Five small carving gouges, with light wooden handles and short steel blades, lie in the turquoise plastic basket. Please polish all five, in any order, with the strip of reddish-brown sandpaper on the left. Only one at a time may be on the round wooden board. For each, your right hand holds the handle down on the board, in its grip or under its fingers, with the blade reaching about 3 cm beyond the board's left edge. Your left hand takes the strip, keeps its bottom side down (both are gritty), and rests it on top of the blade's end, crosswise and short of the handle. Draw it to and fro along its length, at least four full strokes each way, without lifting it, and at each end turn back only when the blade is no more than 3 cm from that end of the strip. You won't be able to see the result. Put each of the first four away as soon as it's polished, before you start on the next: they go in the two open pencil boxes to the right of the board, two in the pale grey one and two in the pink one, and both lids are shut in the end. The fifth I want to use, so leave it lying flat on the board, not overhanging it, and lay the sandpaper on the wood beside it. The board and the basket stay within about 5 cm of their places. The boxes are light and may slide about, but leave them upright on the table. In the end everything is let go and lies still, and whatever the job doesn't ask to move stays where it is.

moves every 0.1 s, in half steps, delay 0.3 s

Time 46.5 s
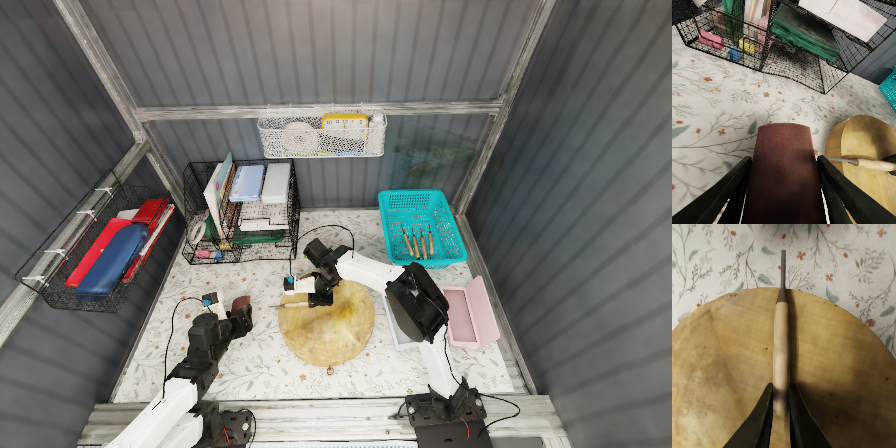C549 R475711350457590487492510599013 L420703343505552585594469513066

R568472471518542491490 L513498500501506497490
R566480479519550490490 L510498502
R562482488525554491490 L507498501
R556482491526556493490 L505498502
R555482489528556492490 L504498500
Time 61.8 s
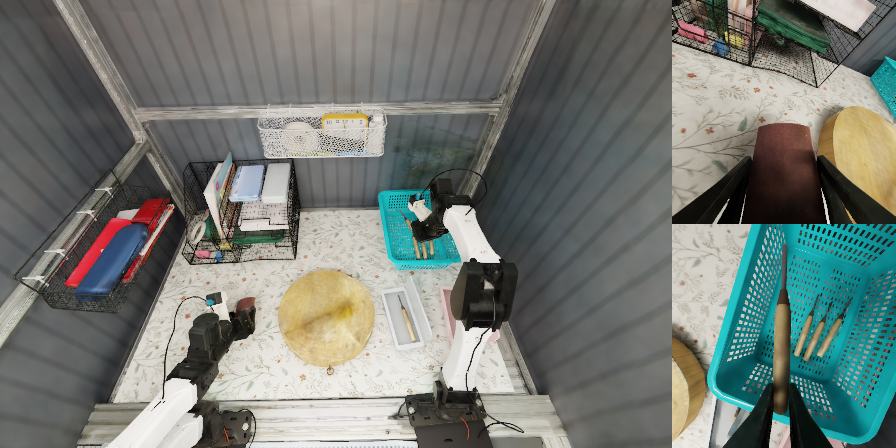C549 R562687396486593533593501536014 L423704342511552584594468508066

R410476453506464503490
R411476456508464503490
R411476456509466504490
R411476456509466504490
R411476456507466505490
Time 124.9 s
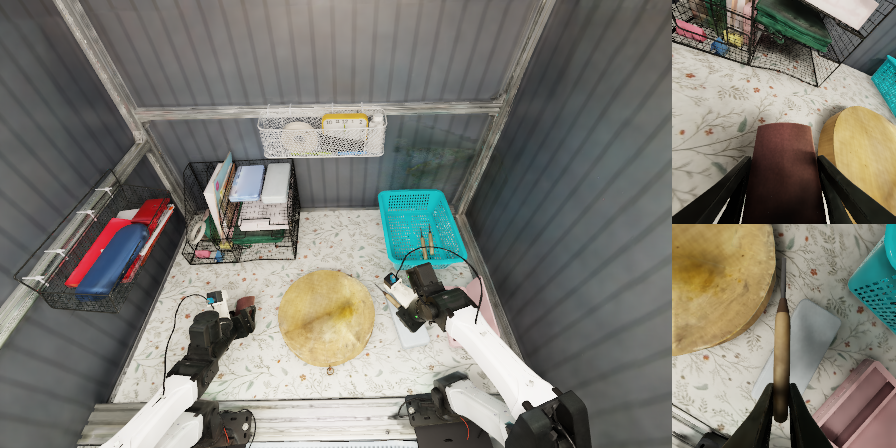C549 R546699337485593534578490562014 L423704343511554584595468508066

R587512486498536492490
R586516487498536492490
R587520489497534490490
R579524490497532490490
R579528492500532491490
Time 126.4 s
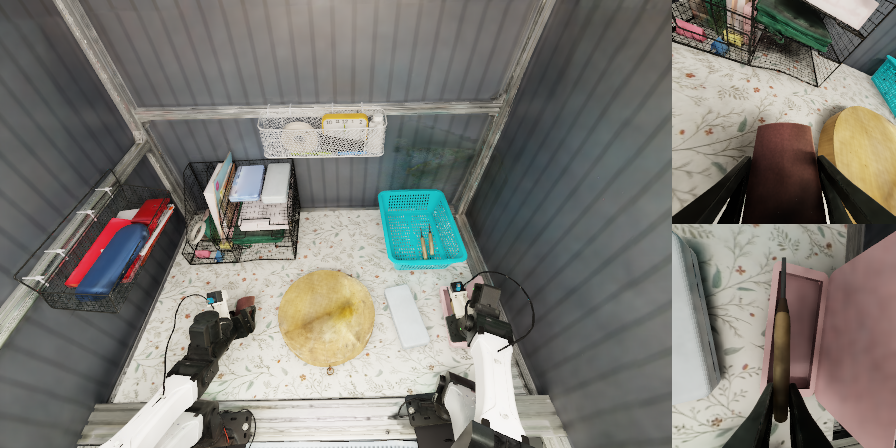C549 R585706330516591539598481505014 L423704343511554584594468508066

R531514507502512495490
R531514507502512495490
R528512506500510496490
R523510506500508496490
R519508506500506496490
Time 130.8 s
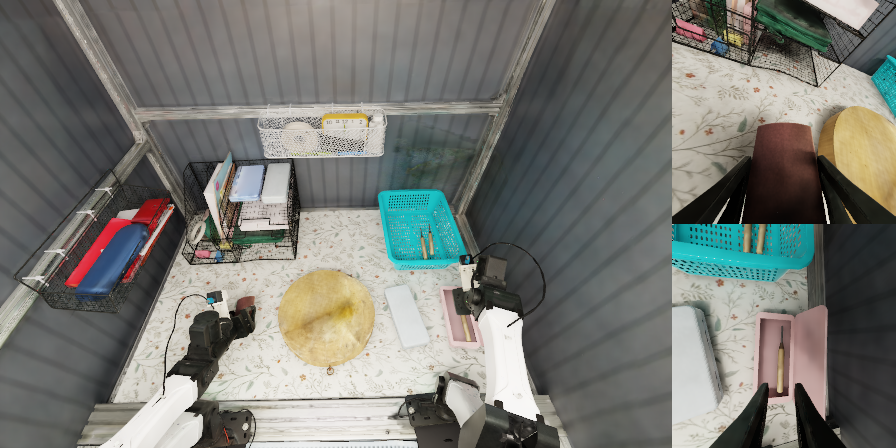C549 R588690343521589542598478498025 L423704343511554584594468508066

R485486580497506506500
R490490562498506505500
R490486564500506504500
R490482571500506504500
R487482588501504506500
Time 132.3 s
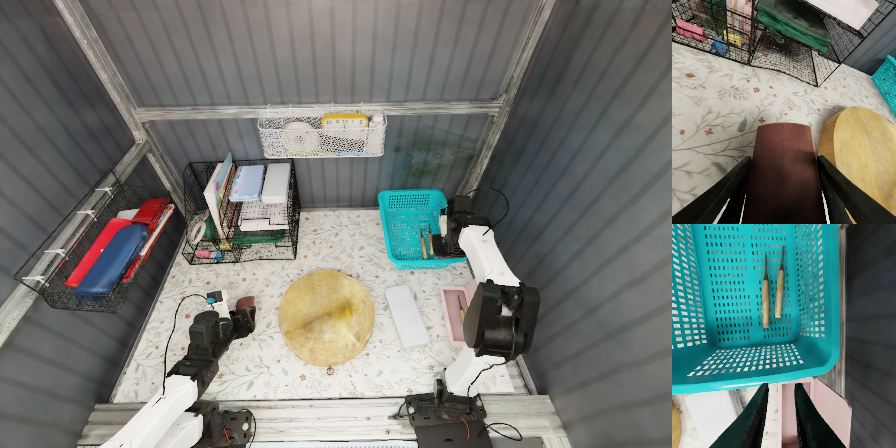C549 R582689384512593534599489495025 L423704343511554584594468508066

R482548534492502511500
R484560542492502511500
R485552540494502510500
R485544532498502510500
R487532527502500508500
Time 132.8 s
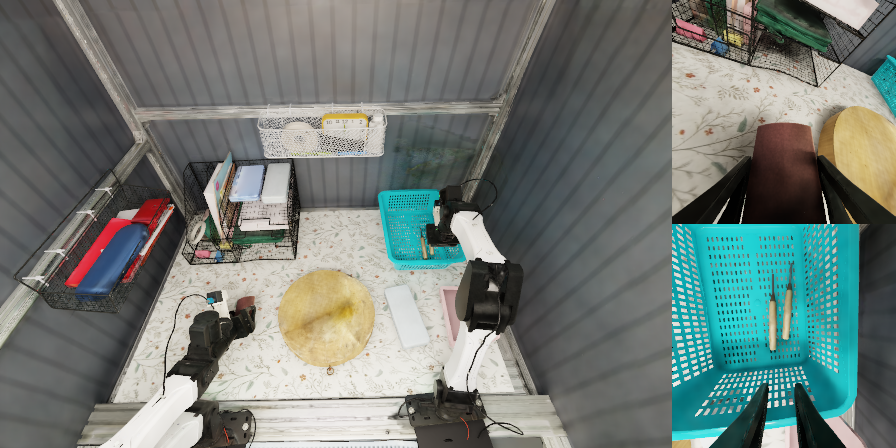C549 R580694395509595531600493494025 L423704343511554584594468508066

R488530524504500507500
R490536519
R490538512
R490538507496500505500
R491536505494500505500
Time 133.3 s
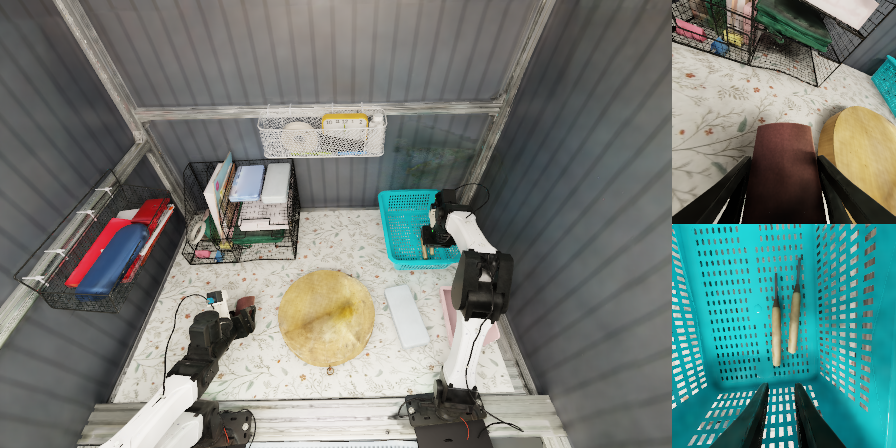C549 R579702401505595530600497493025 L423704343511554584594468508066

R491536505494500505500
R491532505496502505500
R493528504
R492524502
R493522499
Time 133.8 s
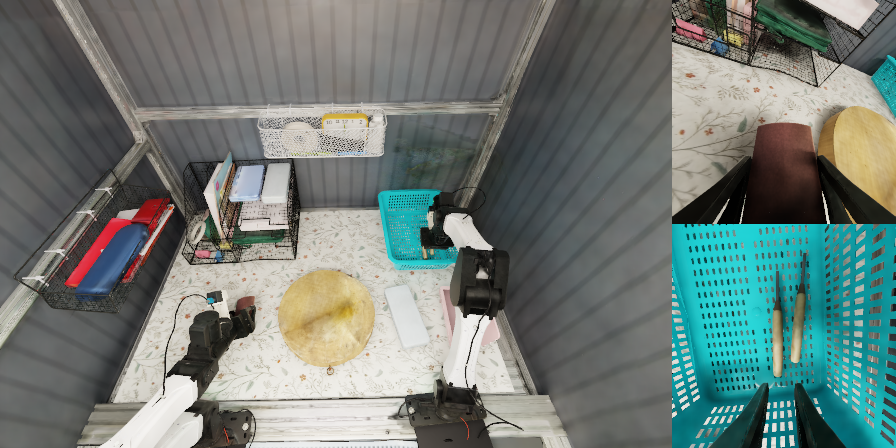C549 R578707402504595530600498494025 L423704343511554584594468508066

R491522496496500505500
R493520495494500505500
R492520493493500504500
R492518493493500504500
R495516494495500503500
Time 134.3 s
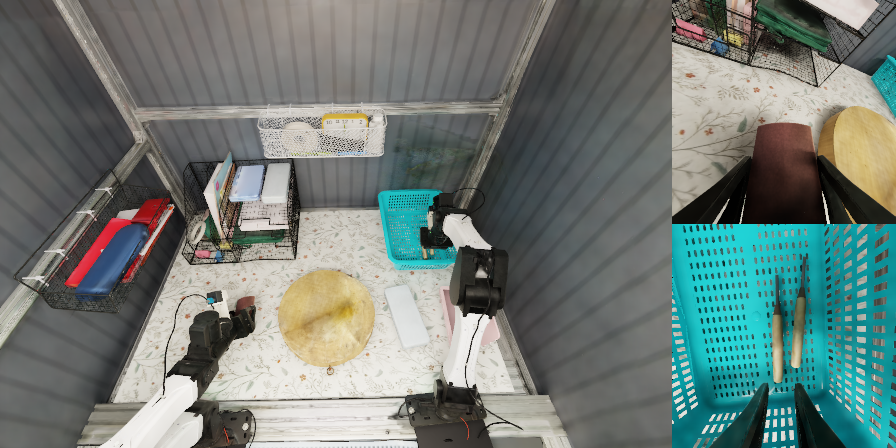C549 R578708404504595531600498493025 L423704343511554584594468508066

R495508494
R495502496
R497502495
R498500496
hold
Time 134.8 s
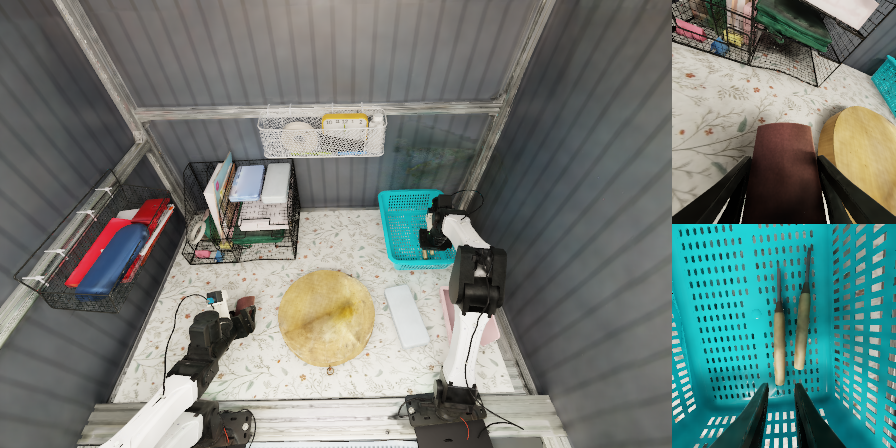C549 R578710403503595530600500493025 L423704343511554584594468508066

hold
hold
hold
hold
hold
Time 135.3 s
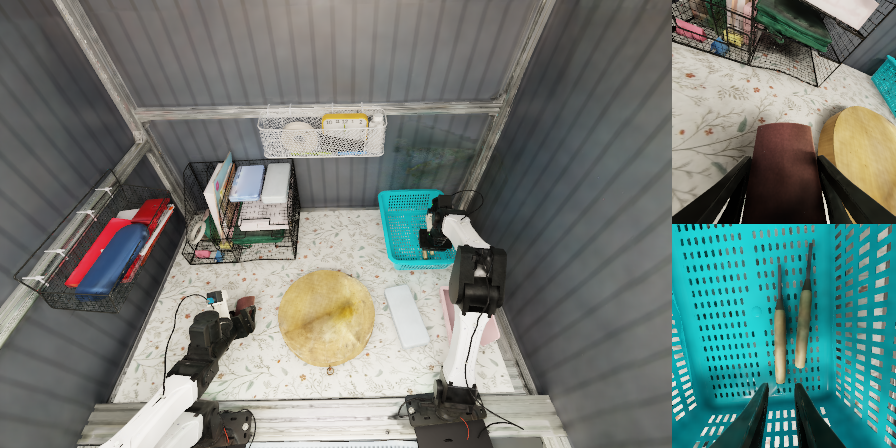C549 R578711403502596529600500493025 L423704343511554584594468508066

R496516505
R493530508500498500500
R493536508
R496538509
R499532507
R501524511
R502516508
R502516508
R502518508
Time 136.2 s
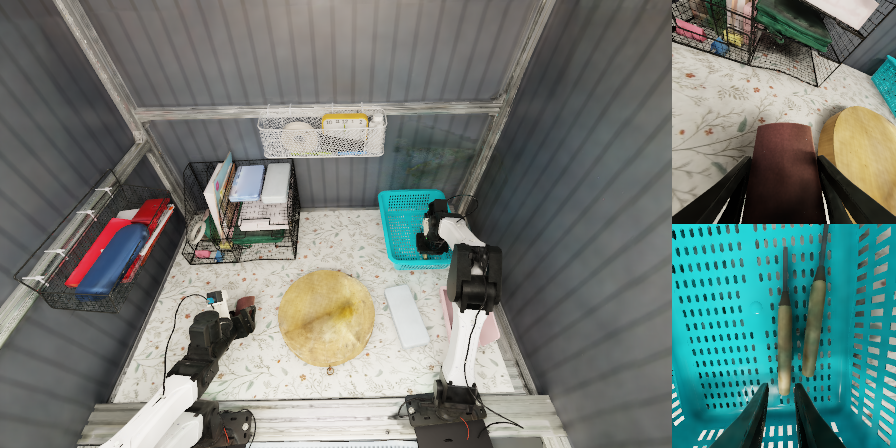C549 R576717403502596527600500494025 L423704343511554584594468508066

R502520508
R501524506
R501520506
R501512506
R502506508
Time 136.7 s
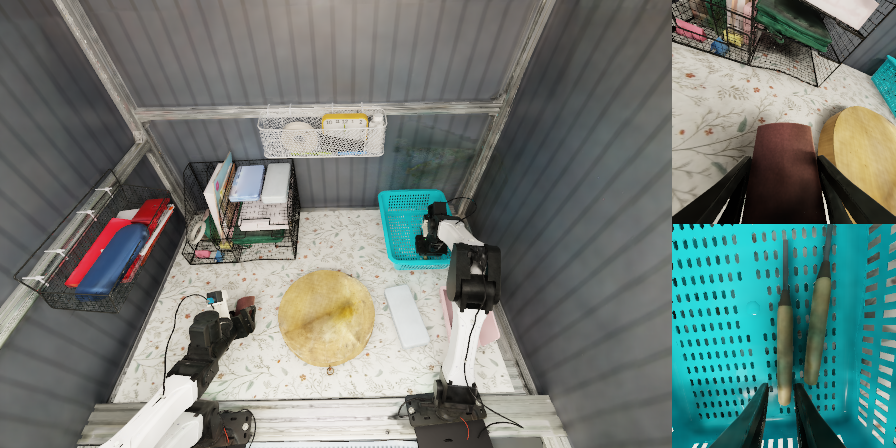C549 R576719403502596527600500494025 L423704343511554584594468508066

R501504506
R503504505
R502504504
R502504504
hold
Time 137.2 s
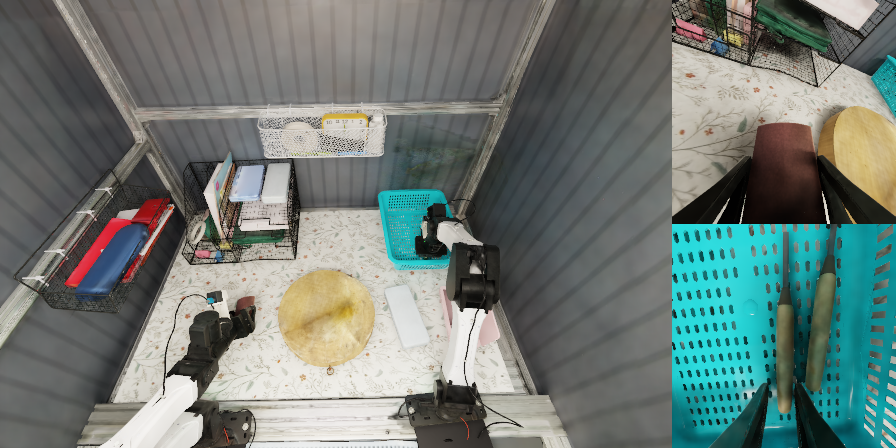C549 R576721403502596528600500494025 L423704343511554584594468508066

hold
hold
hold
hold
R501500497500500500475
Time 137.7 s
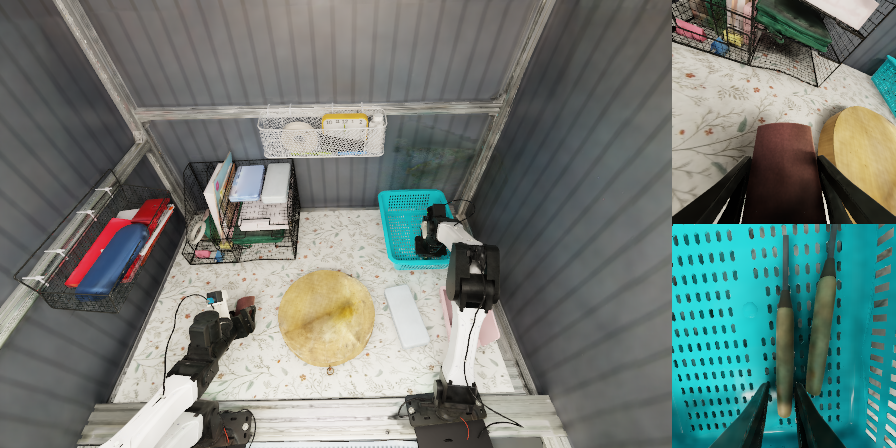C549 R576721404502596529600500494025 L423704343511554584594468508066

R501500497500500500475
R501500497500500500487
R501500497500500500487
R501500497500500500487
R500470496
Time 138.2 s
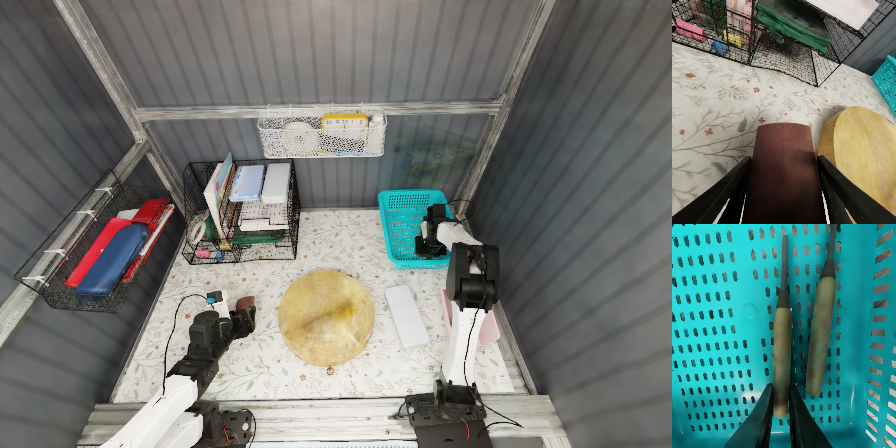C549 R576721404502596529600500494014 L423704343511554584594468508066

R498440492
R496412488
R498410492
R499386498506500499490
R498370501509500500490
R497360499509500500490
R495382496509500500490
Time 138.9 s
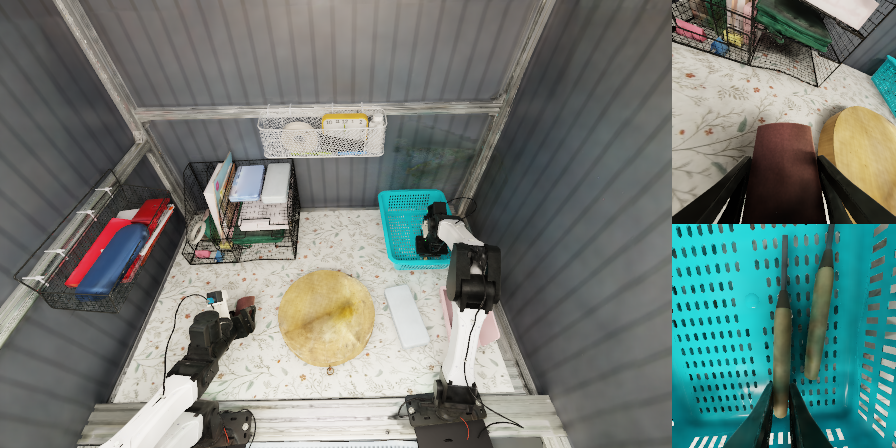C549 R576718401502597524600500494014 L423704343511554584594468508066

R495386482506494499490
R494386471504488500490
R494378467504484500490
R481374460509472500490
R466380448509462500490
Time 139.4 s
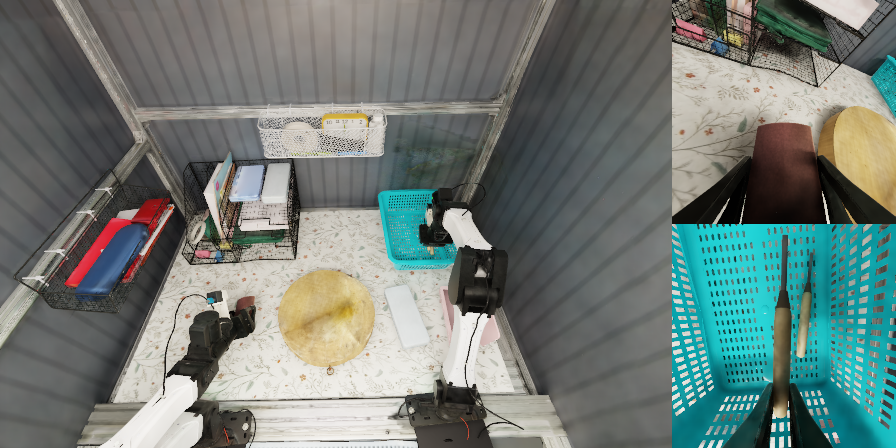C549 R576703401501597526600500494014 L423704343511554584594468508066

R465402451506464499490
R446430454504462500490
R427454455503458501490
R424464459503460501490
R421468458504462503490
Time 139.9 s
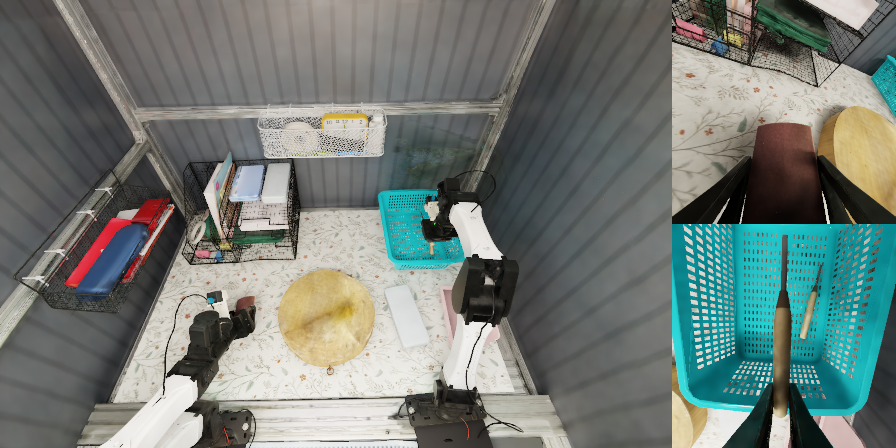C549 R573688395497596527600501510014 L423704343511554584594468508066

R422468459507462501490
R423470461508464503490
R416468465510462502490
R414468470511462503490
R417468471511464503490
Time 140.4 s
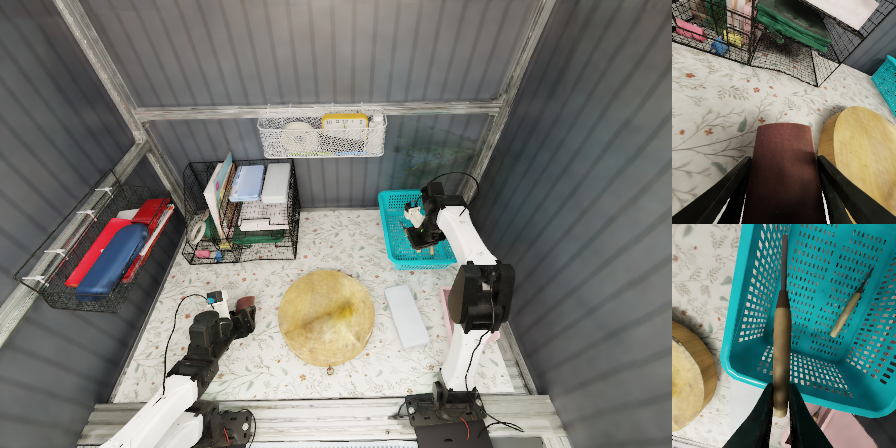C549 R558688387490597522594502533014 L423704343511554584594468508066

R418470468511464503490
R417470467511462503490
R420470468512464505490
R417470467510464506490
R417470467510464506490
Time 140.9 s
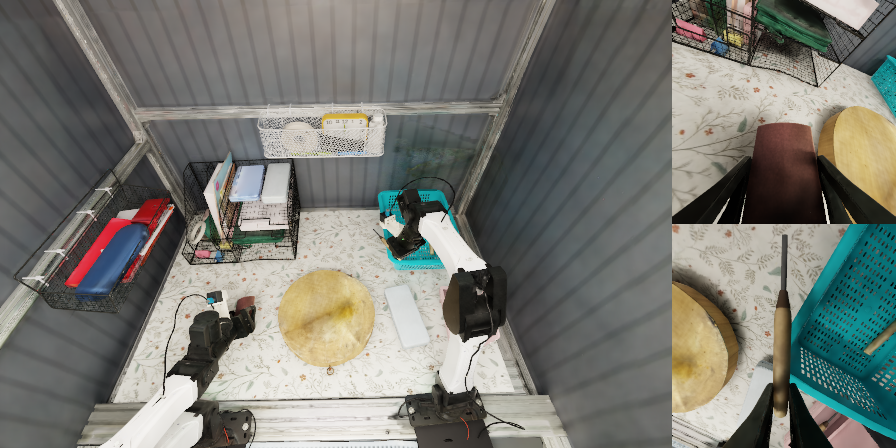C549 R542689381485597518584503554014 L423704343511554584594468508066

R420470468510464506490
R419472466508464507490
R418474464507462505490
R419476466507464505490
R417478467507464505490
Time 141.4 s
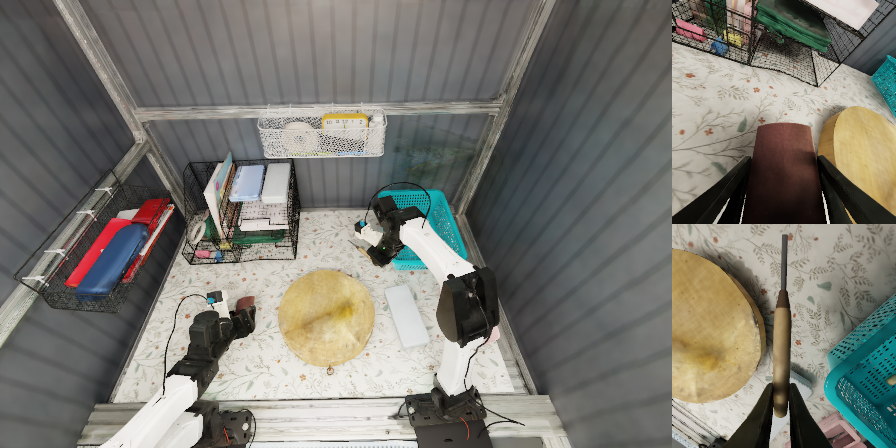C549 R525690374480597514570504572014 L423704343511554584594468508066

R416480469505464506490
R416482474505464506490
R413486476504462507490
R413490471503460505490
R423490475503464505490
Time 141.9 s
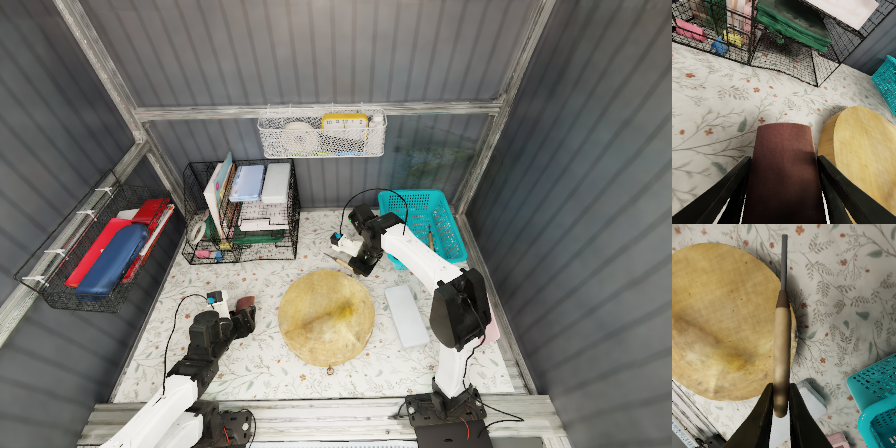C549 R510690366476597510551504586014 L423704343511554584594468508066

R423496470503464505490
R422502468503462505490
R428504470501464506490
R427512473501464506490
R428520475502464508490
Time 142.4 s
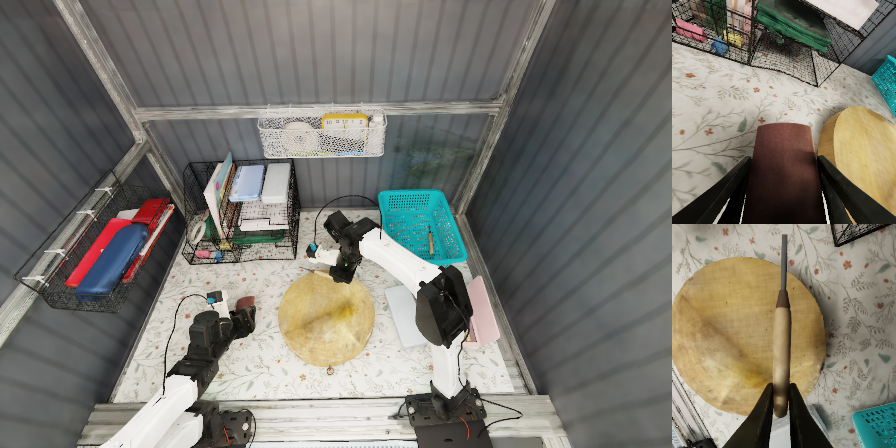C549 R494692361473596504530504595014 L423704343511554584594468508066

R426524475504464507490
R427534473505462509490
R428540475505462509490
R442530483503468510490
R461534491502480508490
